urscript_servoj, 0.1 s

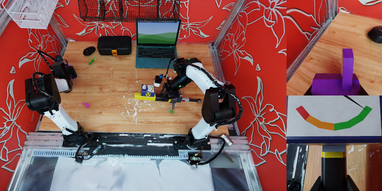R joints 15 95 71 -76 -41 -76, 218 -134 135, -30 61 -73, 94 6 -34, 33. L joints 20 104 44 30 -2 -1, 437 463 66, 80 33 -50, 38 -93 0, 51. Camera -154 -33 869, 46 0 -89, 2 -100 1
servoj([0.2580, 1.6639, 1.2455, -1.3266, -0.7185, -1.3300]) # right
rq_move(168) # right
servoj([0.3445, 1.8136, 0.7609, 0.5258, -0.0427, -0.0258]) # left
rq_move(119) # left

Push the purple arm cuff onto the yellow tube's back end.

rq_move(200) # right
servoj([0.3402, 1.7292, 0.8064, 0.3840, -0.0400, 0.0084]) # left
rq_move(138) # left
